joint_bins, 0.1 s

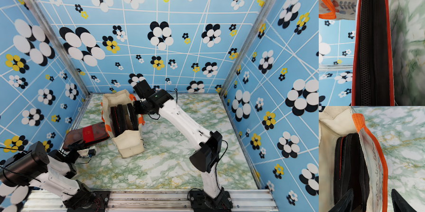R joints 44 117 126 -62 -1 32, 377 52 251, 43 41 -80, 27 -91 -32, 58. L joints 46 104 9 70 55 103, 294 406 49, 95 -21 -25, -27 -9 -96, 25. Camera -46 -52 798, 64 0 -77, 0 -100 0

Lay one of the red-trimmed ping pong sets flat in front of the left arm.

129 129 124 133 129 129 158 128 128 128 128 128 128 0
